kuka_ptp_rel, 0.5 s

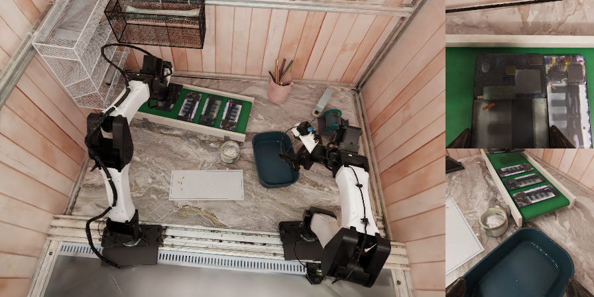R joints -16 55 39 -40 -52 -49, 247 -238 186, 55 67 -51, 77 -64 -2, 92. L joints -10 122 103 -39 5 5, 527 200 116, 48 -16 -86, -29 -96 2, 70. Camera -151 0 942, 46 -2 -89, -3 -100 0

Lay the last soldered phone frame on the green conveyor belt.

R: GRIP(93.4)
L: PTP_REL {A1 0.01, A2 0.31, A3 -2.37, A4 2.36, A5 0.21, A6 0.21}
L: GRIP(56.6)
